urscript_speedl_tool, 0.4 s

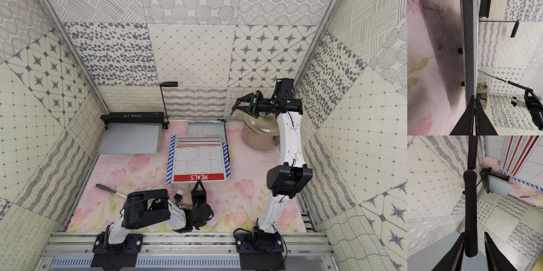R 162 493 589, -81 33 48, -25 53 -81, 33. L -12 807 361, -1 8 100, -4 -100 8, 3. Camera 888, 1 77 64, 100 -1 0

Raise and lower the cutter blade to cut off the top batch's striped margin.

speedl(in_tool([-0.001, -0.001, -0.001, 0.00, 0.00, 0.00]), a=5) # right
rq_move(164) # right
speedl(in_tool([-0.003, 0.065, 0.000, 0.02, 0.00, 0.01]), a=5) # left
rq_move(254) # left
